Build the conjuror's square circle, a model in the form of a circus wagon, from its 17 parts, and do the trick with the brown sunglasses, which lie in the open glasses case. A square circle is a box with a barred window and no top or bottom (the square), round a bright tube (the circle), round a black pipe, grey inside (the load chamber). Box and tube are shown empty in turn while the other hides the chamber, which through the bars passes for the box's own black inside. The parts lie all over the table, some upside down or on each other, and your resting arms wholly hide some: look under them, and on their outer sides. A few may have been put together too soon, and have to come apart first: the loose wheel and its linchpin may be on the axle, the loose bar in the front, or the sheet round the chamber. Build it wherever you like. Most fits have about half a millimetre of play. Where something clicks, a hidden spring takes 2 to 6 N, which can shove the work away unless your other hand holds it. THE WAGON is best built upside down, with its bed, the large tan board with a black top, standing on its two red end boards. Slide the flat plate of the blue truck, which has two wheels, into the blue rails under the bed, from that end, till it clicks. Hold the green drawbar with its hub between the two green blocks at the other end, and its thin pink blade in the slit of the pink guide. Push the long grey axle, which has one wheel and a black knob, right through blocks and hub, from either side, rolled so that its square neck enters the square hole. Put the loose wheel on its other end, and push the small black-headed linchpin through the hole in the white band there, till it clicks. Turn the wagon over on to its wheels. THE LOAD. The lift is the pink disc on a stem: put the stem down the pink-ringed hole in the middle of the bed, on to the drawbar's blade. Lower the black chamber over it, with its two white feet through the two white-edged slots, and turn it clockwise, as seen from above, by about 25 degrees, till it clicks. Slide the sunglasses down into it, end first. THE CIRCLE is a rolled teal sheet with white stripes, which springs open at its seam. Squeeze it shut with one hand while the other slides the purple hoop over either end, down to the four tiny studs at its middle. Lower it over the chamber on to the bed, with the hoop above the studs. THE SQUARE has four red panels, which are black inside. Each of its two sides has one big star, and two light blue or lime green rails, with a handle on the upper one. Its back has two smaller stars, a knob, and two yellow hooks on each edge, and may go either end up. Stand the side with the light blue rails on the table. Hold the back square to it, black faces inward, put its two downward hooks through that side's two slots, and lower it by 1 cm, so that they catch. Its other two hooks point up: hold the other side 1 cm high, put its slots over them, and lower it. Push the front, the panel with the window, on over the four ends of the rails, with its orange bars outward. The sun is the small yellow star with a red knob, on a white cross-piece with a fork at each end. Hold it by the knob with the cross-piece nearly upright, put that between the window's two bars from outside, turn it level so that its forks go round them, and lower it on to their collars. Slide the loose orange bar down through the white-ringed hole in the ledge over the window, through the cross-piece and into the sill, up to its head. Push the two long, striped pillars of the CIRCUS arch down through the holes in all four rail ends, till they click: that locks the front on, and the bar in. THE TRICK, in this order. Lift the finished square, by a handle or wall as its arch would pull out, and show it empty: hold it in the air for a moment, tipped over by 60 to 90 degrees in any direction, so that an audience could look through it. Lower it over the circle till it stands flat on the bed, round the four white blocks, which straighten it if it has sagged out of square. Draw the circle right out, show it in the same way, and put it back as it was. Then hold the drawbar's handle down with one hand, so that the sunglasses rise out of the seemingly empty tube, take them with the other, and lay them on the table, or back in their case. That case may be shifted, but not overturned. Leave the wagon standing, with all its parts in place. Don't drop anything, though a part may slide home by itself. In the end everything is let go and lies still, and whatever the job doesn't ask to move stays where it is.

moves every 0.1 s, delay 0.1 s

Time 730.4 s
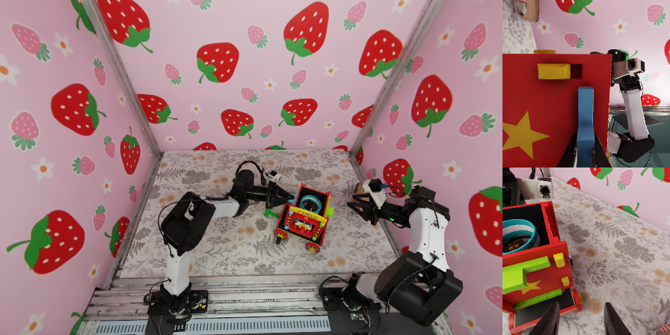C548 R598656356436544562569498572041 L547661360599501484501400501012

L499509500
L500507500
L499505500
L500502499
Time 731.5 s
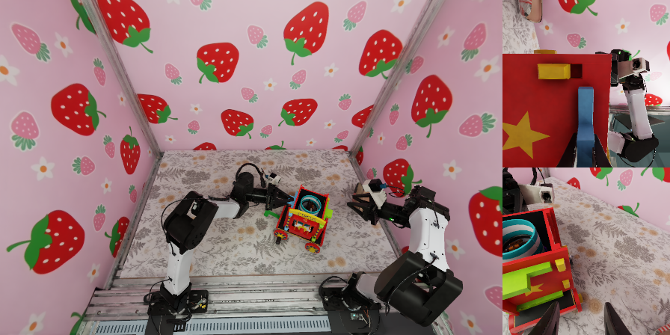C548 R598656356436544562569498572041 L547664359599500484500400500012

L500508501
L500509500
L499509500
L499509500
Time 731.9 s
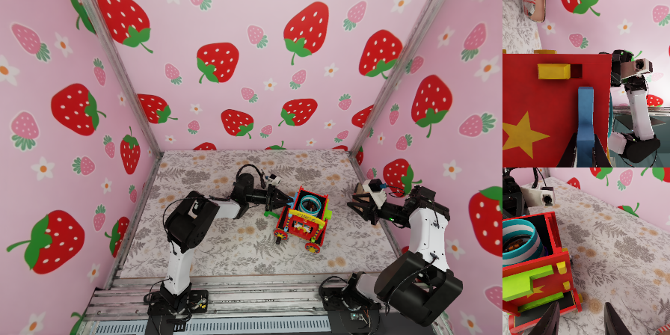C548 R598656356436544562569498572041 L547666359599501484501400501012

L499508500500501500490
L500505500
L500501499501501499490
hold
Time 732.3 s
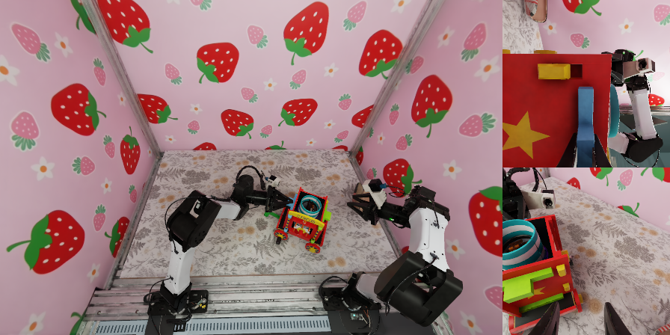C548 R598656356436544562569498572041 L547668359599501484501400501012

hold
hold
hold
L500501500499500501530
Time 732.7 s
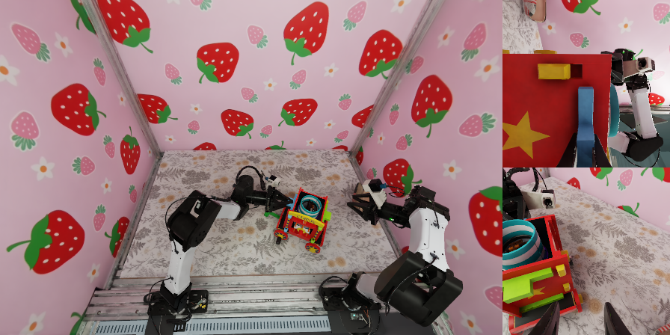C548 R598656356436544562569498572041 L547668359599500484500400500012

L500501500499500501530
L500502500499500501523
L500506500496500503500
L500507500495500503500
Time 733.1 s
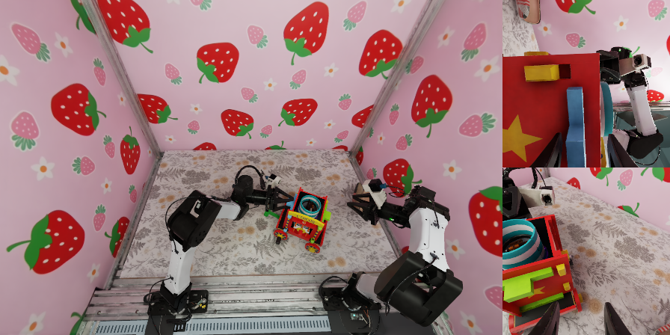C548 R598656356436544562569498572041 L547666359599498483498400496040

L500507500495500503500
L497507501496500503500
L493506503496499502500
L489505503497500502500
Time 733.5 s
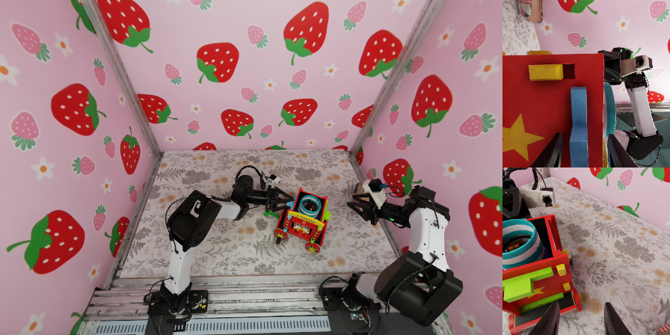C548 R598656356436544562569498572041 L547667359599499484499400498040

L486504503
L485504501
L486503498
L487501497
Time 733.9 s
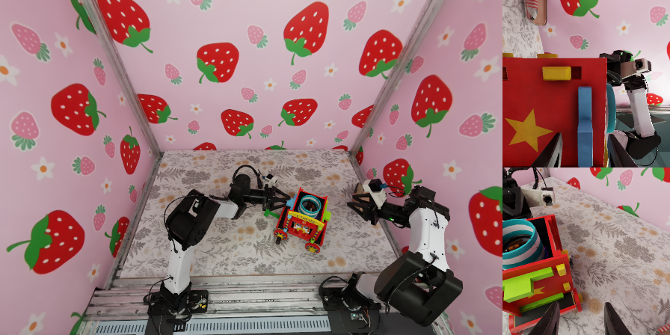C548 R598656356436544562569498572041 L544668361599500485500400500040

L488499497
L488499498
L491500497
L494499497
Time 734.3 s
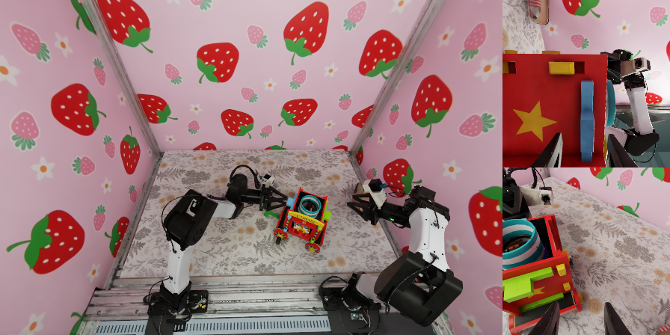C548 R598656356436544562569498572041 L541668361599500484500400500040

L496499496
L496498497
L496498497
L496498497
L497498498
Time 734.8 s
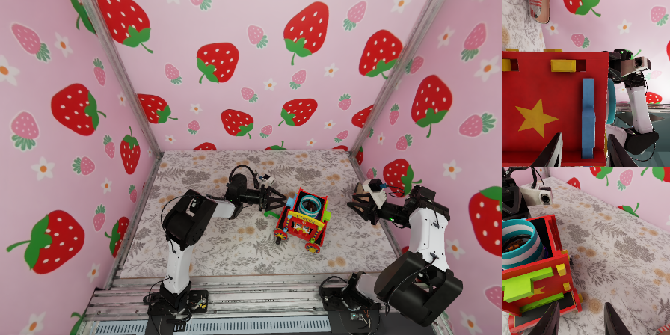C548 R598656356436544562569498572041 L540668361599500484500400501040

L498499499
hold
hold
hold
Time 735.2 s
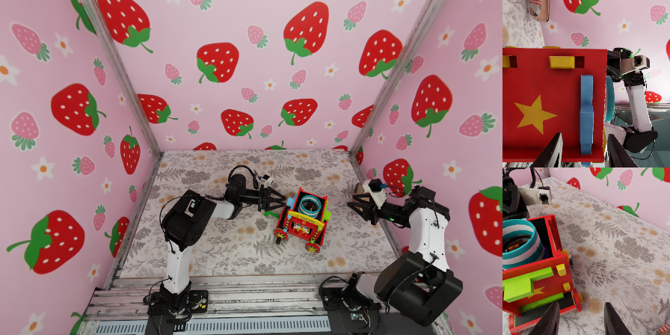C548 R598656356436544562569498572041 L540668361599500483500400501040

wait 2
R489485498497507498500
R479471496494514497500
R470467494492520496500
R472473495490525498500
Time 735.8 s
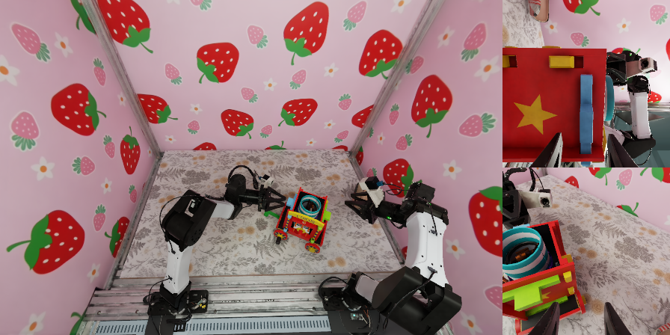C548 R590649353441548565572496569041 L540668361599500483500400500040

R479487501487530500500
R485496505486533501500
R488501507486536500500
R491501508488538498500
